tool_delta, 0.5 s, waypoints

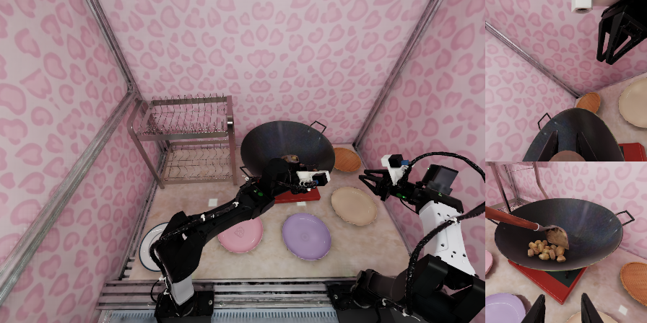R 413 580 430, -62 28 73, 77 2 64, 30. L 230 536 428, 89 7 46, 27 72 -63, 18. Camera 871, -2 75 66, 100 3 0

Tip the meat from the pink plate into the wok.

R500500500500500500501 L502470498497504514482
